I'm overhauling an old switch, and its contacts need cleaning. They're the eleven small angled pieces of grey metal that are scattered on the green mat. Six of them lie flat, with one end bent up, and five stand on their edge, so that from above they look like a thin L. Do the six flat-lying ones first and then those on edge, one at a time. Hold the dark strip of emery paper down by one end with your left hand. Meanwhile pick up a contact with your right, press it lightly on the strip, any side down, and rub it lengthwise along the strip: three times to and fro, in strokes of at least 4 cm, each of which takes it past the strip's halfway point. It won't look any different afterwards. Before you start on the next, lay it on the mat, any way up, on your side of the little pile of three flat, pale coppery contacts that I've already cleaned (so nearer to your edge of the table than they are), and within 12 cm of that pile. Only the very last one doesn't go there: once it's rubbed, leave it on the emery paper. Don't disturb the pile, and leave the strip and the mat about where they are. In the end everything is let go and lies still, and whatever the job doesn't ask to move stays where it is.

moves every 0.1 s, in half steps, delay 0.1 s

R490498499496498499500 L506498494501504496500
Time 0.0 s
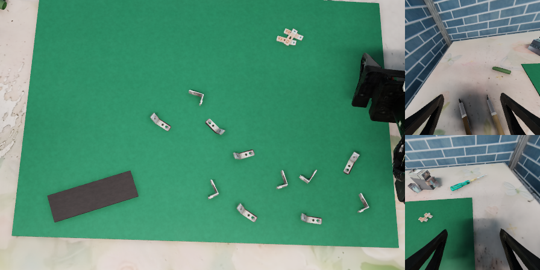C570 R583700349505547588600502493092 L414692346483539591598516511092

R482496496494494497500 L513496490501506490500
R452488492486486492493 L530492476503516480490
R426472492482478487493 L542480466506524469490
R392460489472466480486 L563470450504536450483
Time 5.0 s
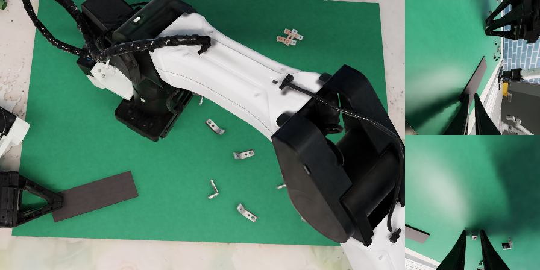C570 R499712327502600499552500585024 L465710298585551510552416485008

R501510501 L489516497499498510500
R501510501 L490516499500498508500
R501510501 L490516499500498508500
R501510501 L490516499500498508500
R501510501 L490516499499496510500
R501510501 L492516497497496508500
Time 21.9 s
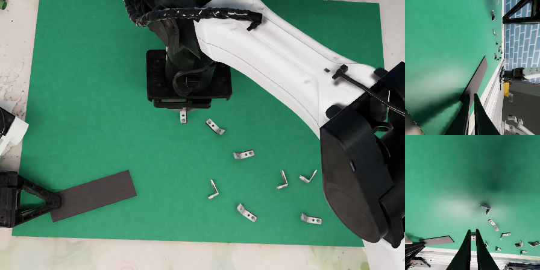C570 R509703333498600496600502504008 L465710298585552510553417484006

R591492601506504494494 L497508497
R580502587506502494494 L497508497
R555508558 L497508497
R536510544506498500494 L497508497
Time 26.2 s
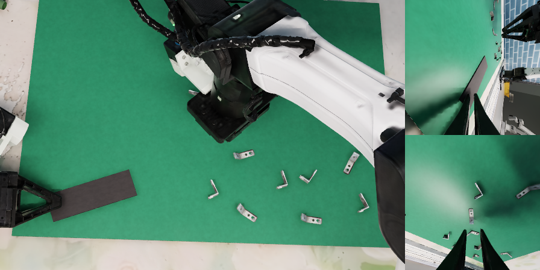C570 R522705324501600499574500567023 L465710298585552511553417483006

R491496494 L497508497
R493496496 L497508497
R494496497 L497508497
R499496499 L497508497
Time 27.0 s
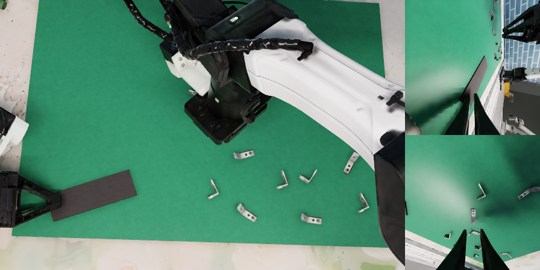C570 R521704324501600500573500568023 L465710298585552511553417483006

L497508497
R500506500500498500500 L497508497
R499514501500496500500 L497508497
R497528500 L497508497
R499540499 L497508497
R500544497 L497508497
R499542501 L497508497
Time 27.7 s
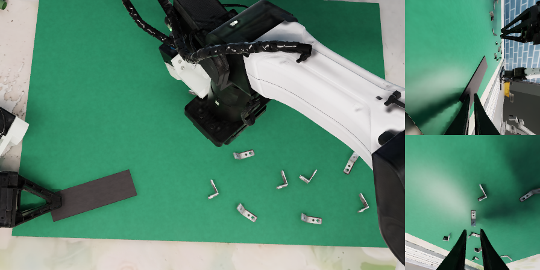C570 R521706324500600500572499569023 L465710298585552511553417483006

R497536503 L497508497
R499530501 L497508497
R500530497 L497508497
R501530496496500496500 L497508497
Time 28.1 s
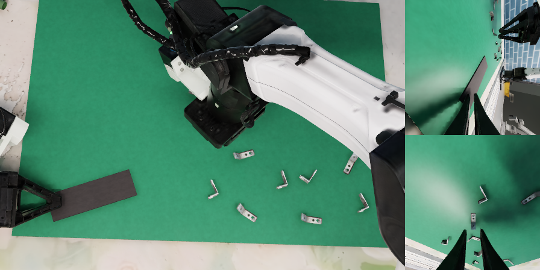C570 R521707324499600502572499569023 L465710298585552511553417483006

R503528494496500496500 L497508497
R503528494496500496500 L497508497
R504526496496500496500 L497508497
R503518497 L497508497
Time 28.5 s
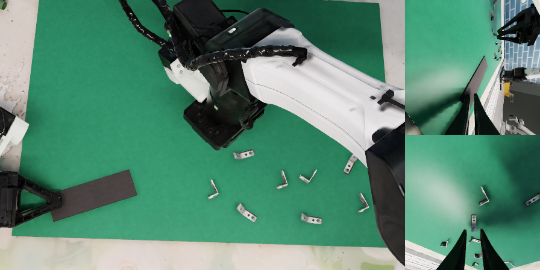C570 R521709324500600501572499570023 L465710298585552511553417483006

R501508499 L497508497
L497508497
L497508497
L497508497
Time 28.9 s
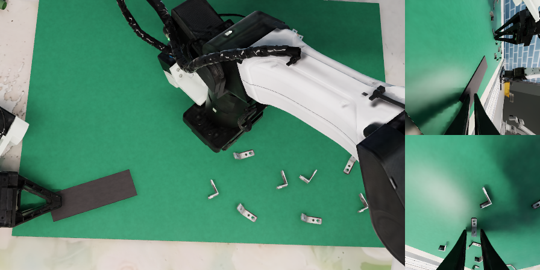C570 R521711324501600500572500570023 L465710298585552511553417483006

L497508497
L497508497
R500500500500500500477 L497508497496498504500
R500498500500500500477 L497508497
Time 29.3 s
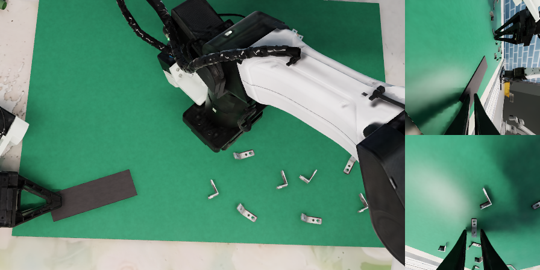C570 R521711324501600500572499570016 L465710298585552511553417483006

R500500500500500500492 L497508497
R500500500499500501494 L497508497
R500498500499500501494 L496508496496498504500
R500498500500500500494 L496508496
R501480501 L497508497
R501464501 L497508497
R487446493499506501494 L494514494494496506500
R472432489500512503494 L491520492492496509500
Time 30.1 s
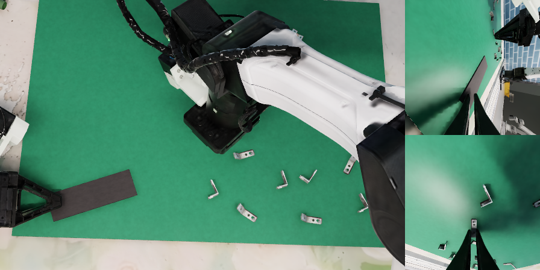C570 R521710323502600499572500570008 L465710298585552511553417483006

R438432466500528506494 L487528487490494513500
R412440444499542507494 L483536483486492517500
R388460423496556510494 L480540480485492518500
R377476414494568511494 L477546477482492521500
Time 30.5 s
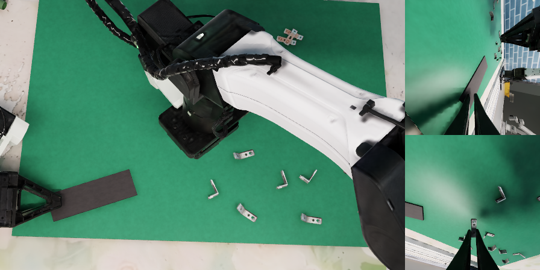C570 R511704317501600499578500563008 L465710299585552511553417483006

R379496420493574513494 L477546477482492521500
R384514427492576511494 L477546477482492521500
R409528449492564509494 L479544479485492521500
R429530469494552509494 L477544480485492521500
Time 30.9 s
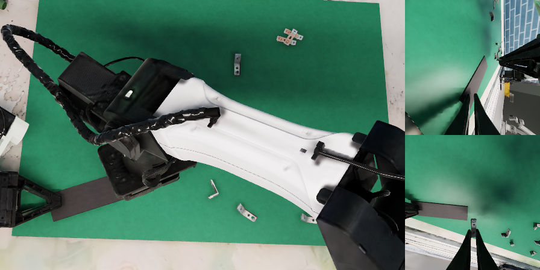C570 R494705303498600497592503540008 L465710299585552511553417483006

R453522493499536510494 L477544480485492521500
R468516507501524510494 L477544477483492523500
R477514509501514507494 L477544477483492523500
R486518506500510506494 L477544480485492521500
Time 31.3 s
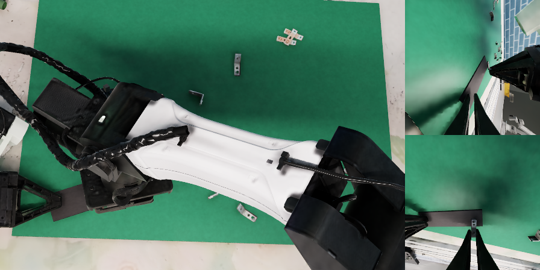C570 R488709300496600497597505524007 L465710299585552511553417483006

R490516501499506504494 L477544480485492521500
R494512500 L477544480485492521500
R493508501 L477544480485492521500
R494506500 L477544480485492521500
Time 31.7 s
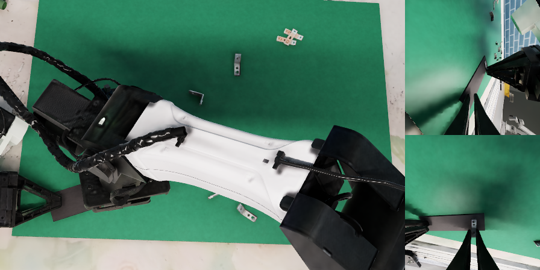C570 R487710300494600497597506522008 L465710299585552511553417483006

R494506500 L477544480485492521500
R496506499 L477544480485492521500
R497504500 L479544479485492521500
R497504500 L479544479485492521500
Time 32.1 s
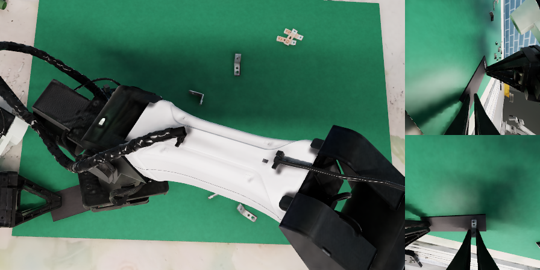C570 R487710300494600497597507522008 L465710299585552511553417483006

R500504500 L479544479485492521500
R469504486 L477546477483492523500
R439504473 L477546477483492523500
R409502464 L477546477483492523500
R394502457 L479544479483492523500
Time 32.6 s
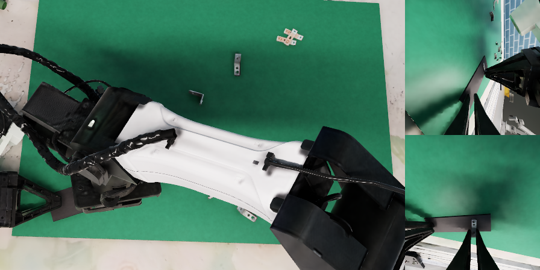C570 R483710299494600497598506521008 L465710299585552511553417483006

R418502464 L479544479485492521500
R445502473496502501494 L479544479485492521500
R474502486496504501494 L479544479485492521500
R487502490 L477546477482492521500
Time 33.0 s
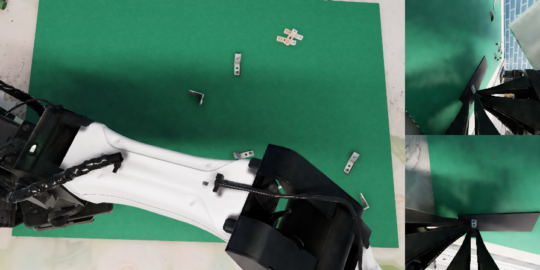C570 R470710295493600498597508522008 L465710299585552511553417483006

R538504510497500500494 L477546477482492521500
R588508528499500499494 L477546477482492521500
R623508538 L479544479485492521500
R646508546499500490494 L479544479485492521500
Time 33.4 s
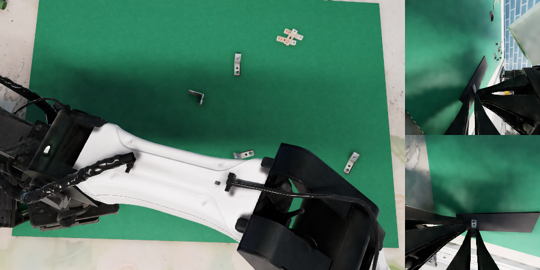C570 R473710295488599497597512521008 L465710299585552511553417483006

R619506542501498487494 L479544479485492521500
R591506531501496487494 L477546477482492521500
R517504503503494489494 L477546477482492521500
R465504482503494489494 L477546477482492521500
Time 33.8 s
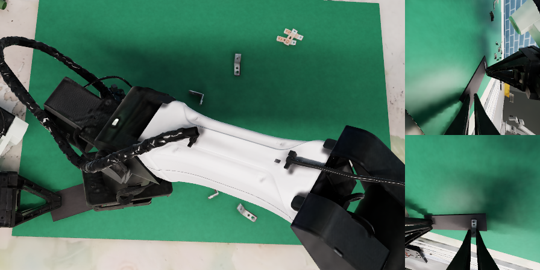C570 R487710300488599495597513519008 L465710299585552511553417483006

R422502471503496489494 L479544479485492521500
R390502458503498492494 L479544479485492521500
R404502461 L479544479485492521500
R432502469499502499494 L477546477482492521500
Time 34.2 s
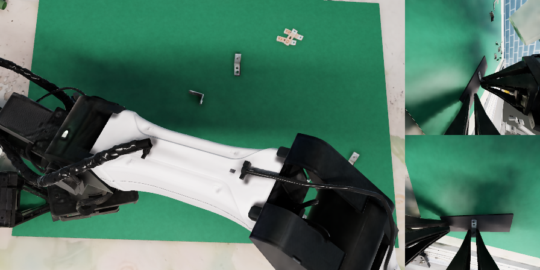C570 R475710297492600497597508522008 L465710299585552511553417483006

R473502485 L477546477482492521500
R493502496 L479546479483492520500
R544506513 L479544479485492521500
R592508529 L479544479485492521500
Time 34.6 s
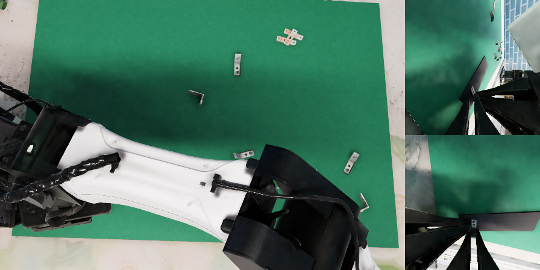C570 R470710294492600497597508521008 L465710299585552511553417483006

R623508538 L477546477483492523500
R643506549499500490494 L479544479483492520500
R615506543501498487494 L480546477483492520500
R588506531503496489494 L480546477483492520500
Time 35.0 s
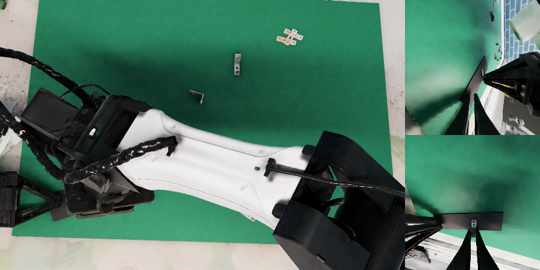C570 R483710299488599495597513519008 L465710299585552511553417483006

R517504503503494489494 L479546479483492520500
R465504482503496489494 L479546479483492520500
R424502469503498486494 L480546477485492521500
R390502458503498492494 L480544477483492523500
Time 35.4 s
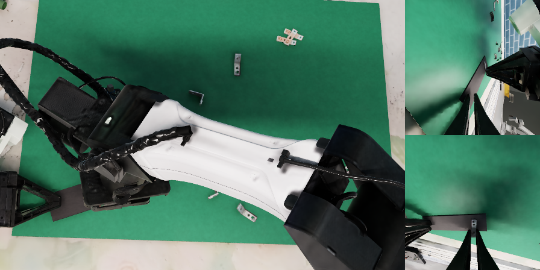C570 R485710300491600496597509520008 L465710299585552511553417483006

R405502459 L479546479483492523500
R438502469499502499494 L480546477483492523500
R474502486 L479544479485492521500
R491502494 L479546479485492521500
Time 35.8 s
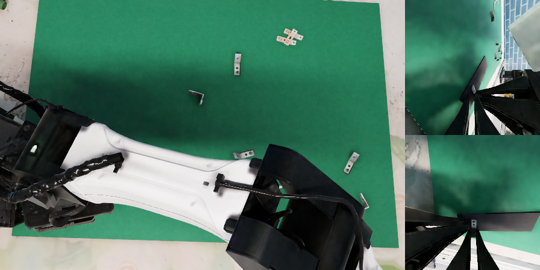C570 R470710294493600497597508522008 L465710299585552511553417483006

R541506513 L480546477485492521500
R589508529500500497494 L480546477485492521500
R622508539 L480546477483492523500
R643506549499500490494 L480544477482492521500
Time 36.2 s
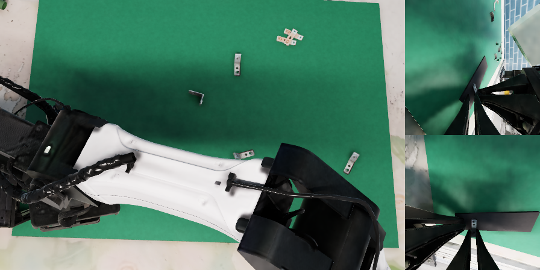C570 R474710295488599497597512521008 L465710299585552511553417483006

R618506543500500489494 L480546477482492521500
R589506532503496489494 L480544477483492520500
R547506513503494489494 L480546477483492520500
R523504503503496489494 L480546477483492520500
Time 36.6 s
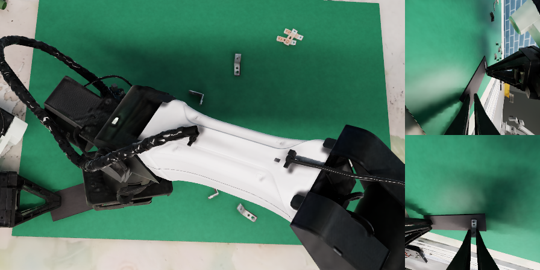C570 R487710300488599496597513520008 L465710299585552511553417483006

R521504501501498487494 L480544477483494520500
R520504503501498487494 L480546477483494523500
R521504504503498489494 L480546477483494523500
R521504504503498489494 L479544479485494521500
R520504506501498490494 L479544479485494521500
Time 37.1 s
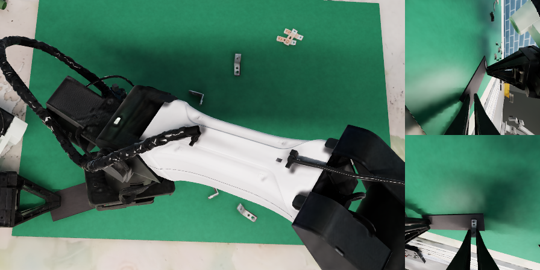C570 R487710300488599496597512520008 L465710299585552511553417484006

R520504506501498490494 L480544480485494521500
R518504504501498490494 L480544480485494521500
R517504503501498490494 L480544480485494521500
R517504503501500490494 L480544480485494521500
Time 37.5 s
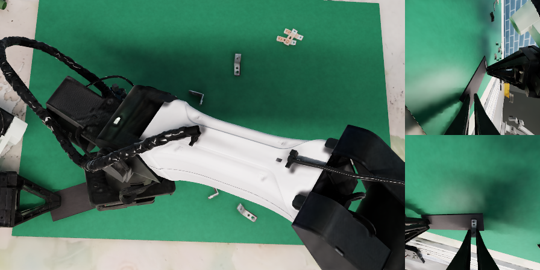C570 R488710300489599496597511521008 L465710299585552511553417484006

R513504501501500493494 L480544480485494521500
R507504501 L480544480485494521500
R506504500 L480544480485494521500
R503502500 L480544480485494521500
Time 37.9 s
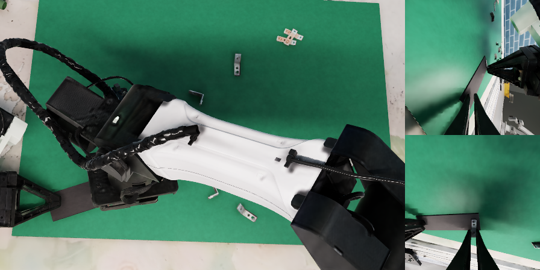C570 R489710301492600497597508521008 L465710299585552511553417484006

R503504500 L480544480485494521500
R503504500 L480544480485494521500
L480544480485494521500
L480544480486494523500
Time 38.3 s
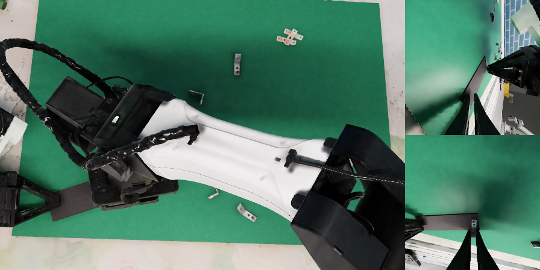C570 R490710301493600497597508521008 L465710299585552511553417484006

L480544480486494523500
L480544480485494521500
L479544479485494521500
L480544480485494521500
L480544480487494521500
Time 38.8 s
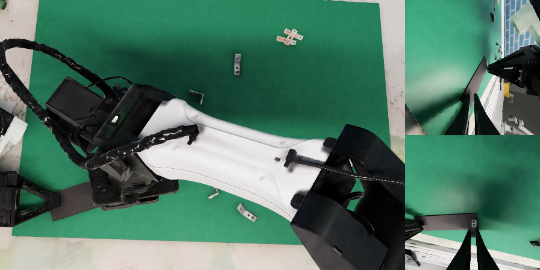C570 R490710301493600497597507521008 L465710299585552511553417484006

R497502497 L480544480486494523500
R497504497 L480544480485494521500
R496480499 L480544477485494521500
R494454497 L480544477485494521500
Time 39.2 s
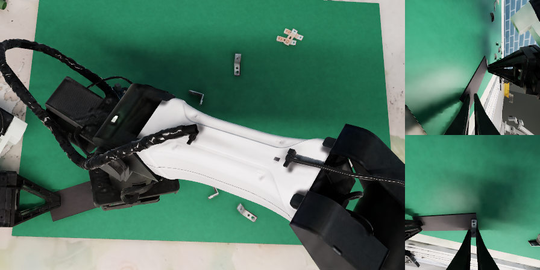C570 R490710301494600497598506521008 L465710299585552511553417484006

R501438507 L484538482487494518500
R497422520500502508494 L487534484490496516500
R516428544503506511494 L490526487490496513500
R538436566503510511494 L493520490494498509500
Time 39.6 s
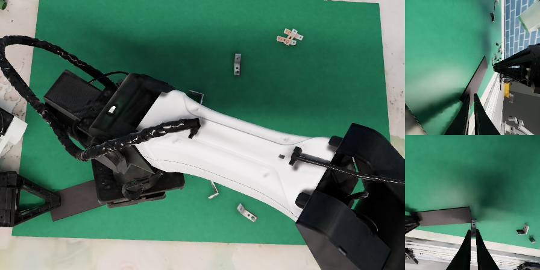C570 R493706302500600495598501521008 L465710299585552511553417484006

R568446593506514511494 L496514493496498507500
R582448613507514513494 L499508496497500503500
R591450624511514514494 L499508496
R594452627513512513494 L499508496
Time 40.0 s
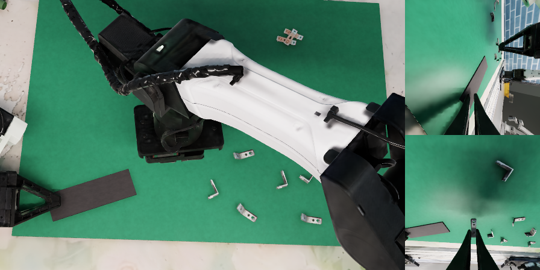C570 R508705316504600493599497511008 L465710299585552511553417484006

R590454628513510513494 L499508496
R584456631514508511494 L499508496
R573480617511504508494 L499508496
R564504597509502506494 L499508496
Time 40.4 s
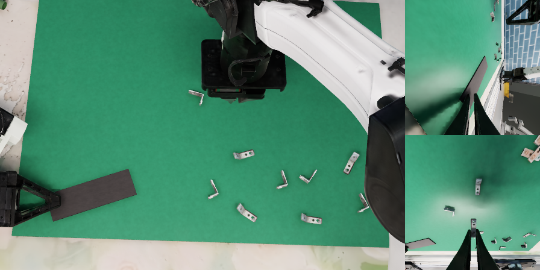C570 R527701336503600496600497500008 L465710299585552511553417484006

R540518565506500506494 L499508496
R517518551509498508494 L499510496
R493508538511498511494 L499510496
R482504535514498514494 L499508496
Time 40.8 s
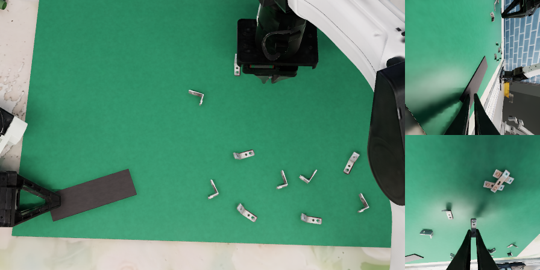C570 R538707343507600493600493498008 L465710299585552511553417484006

R476502530514498514494 L499508496
R479504527514500514494 L499508496
R480506523511500511494 L499508496
R480506520510500513494 L499508496
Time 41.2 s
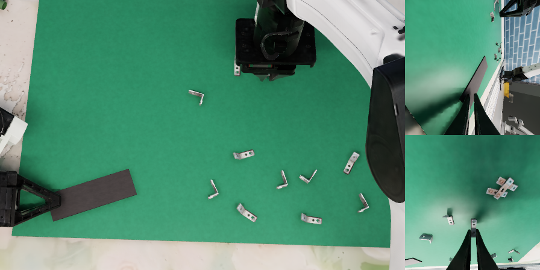C570 R538709345506600495600494499008 L465710299585552511553417484006

R480502523510500513494 L499510496
R480498520510502513494 L499508496
R480496520510502513494 L499508496
R482494518510502513494 L499508496
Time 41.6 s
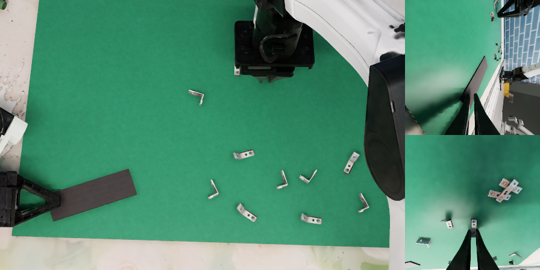C570 R537710345506600495600494499008 L465710299585552511553417484006

R482494518510502513494 L499508496
R482492518510502513494 L499508496
R482492518510502513494 L499508496
R485490516509502511494 L499508496
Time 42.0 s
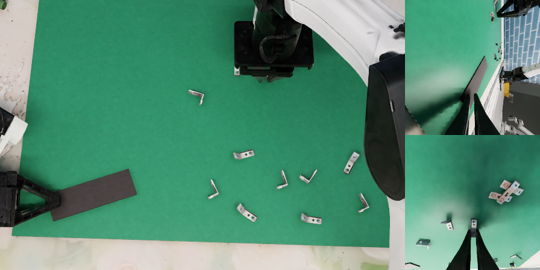C570 R537711346505600496600495499008 L465710299585552511553417484006

R486488511506502508494 L499508496
R490488507504502507494 L499508496
R490488507506500506494 L499508496
R490488507506500506494 L499508496
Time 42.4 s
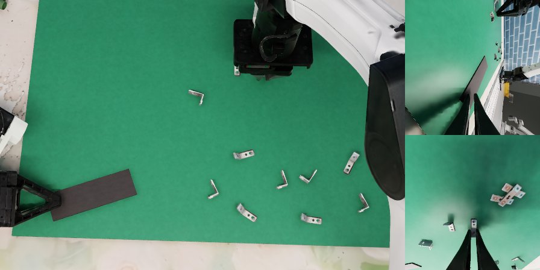C570 R537711346503600497600497499008 L465710299585552511553417484006

R492488506504500504494 L497508494
R493488504 L499508496
R500490500 L497510494
R503490500 L499508496
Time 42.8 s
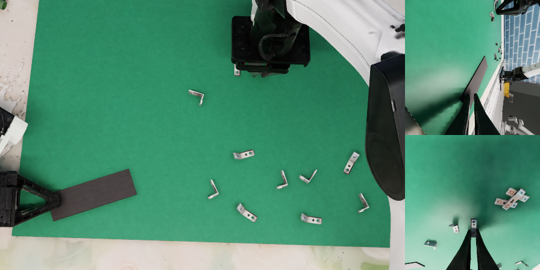C570 R535711348500600499600500498008 L465710299585552511553417484006

R504492499 L499508496
R504494499 L497508494
R506498497 L497508494
R506498497 L499508496
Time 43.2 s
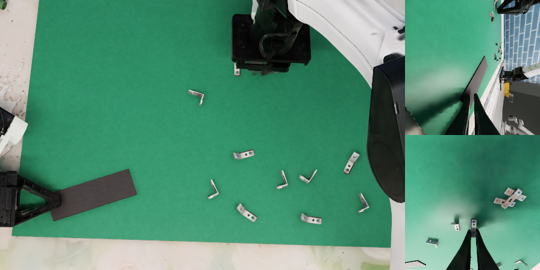C570 R535710348500600499600500498008 L465710299585552511553417484006

R503498497 L497508494
L497508494
L497510494
L497508494
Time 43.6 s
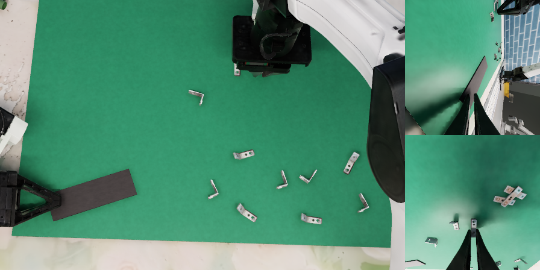C570 R535710347500600498600500498008 L465710299585552511553417484006

L497508494
L497508494
L497508494
R500498503503500500514 L497508494
R500496503503500500512 L497510494
R500480503501500501509 L497510494
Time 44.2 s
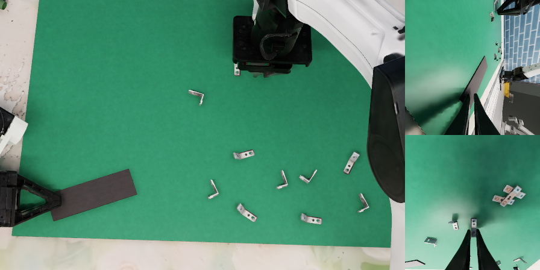C570 R536710347501600498600499498014 L465710299585552511553417484006

R500466503 L497510494
R497454489500492500500 L497508494
R494448472500486500500 L497508494
R491456432497466500500 L497508494
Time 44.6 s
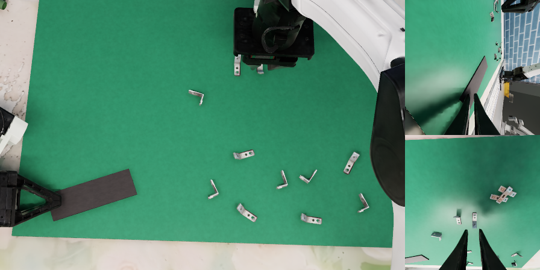C570 R535705348500600500600500498019 L465710299585552511553417484006

R485470401496446499500 L497508494
R478504357493422496505 L497508494
R472530340493408496505 L497510494
R472538337496400496500 L497510494
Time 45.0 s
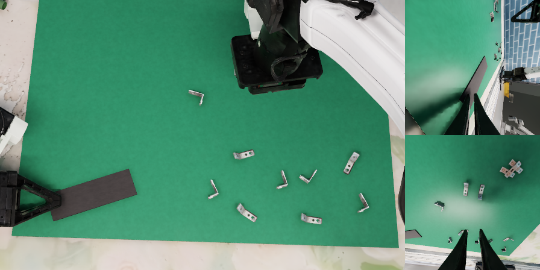C570 R534698332500600500597500523022 L465710299585552511553417484006

R468532347500396500500 L497510494
R470526369503404503500 L497508494
R473526383501414504500 L497510494
R481528417499436501500 L497508494
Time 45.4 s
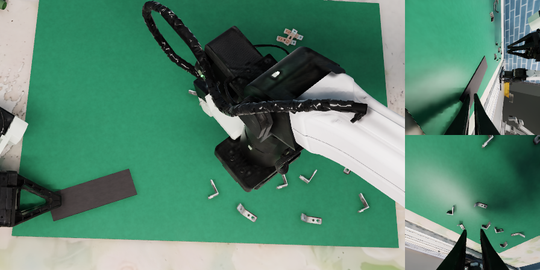C570 R530700306501600500575499566023 L465710299585552511553417483006

R487530442497454500500 L497508494
R493526470499472499500 L497508494
R497522483499482499500 L497510494496498504500
R500518489499490499500 L497510494496498504500
